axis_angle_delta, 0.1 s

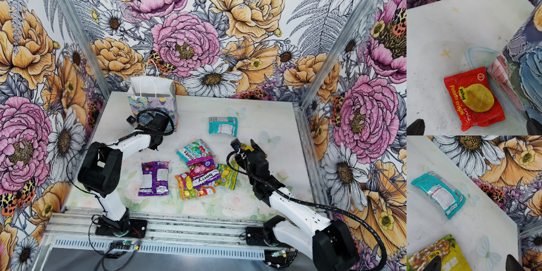R 320 -189 189, 95 10 -31, 28 -72 64, 58. L 397 285 109, 52 55 -66, 81 -57 16, 93. Camera -174 -12 980, 56 1 -83, 5 -100 3

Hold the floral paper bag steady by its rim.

right position: -1.8 2.0 0.9; rotation: -0.86 -0.17 0.48 8.4; gripper: 5.8
left position: 0.4 -0.7 -2.4; rotation: 0.03 0.68 0.74 9.6
